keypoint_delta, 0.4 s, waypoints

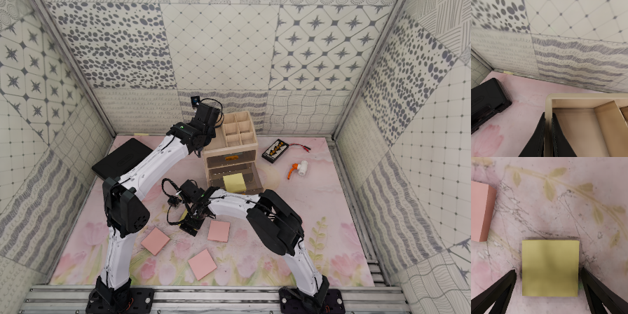R -162 853 383, -37 92 14, 36 0 93, 92. L -133 600 645, -19 52 83, 98 1 22, 9. Camera 872, 1 77 64, 100 -1 0

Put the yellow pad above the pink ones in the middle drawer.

R497505502496498499499497507 L502500500495500498507500501
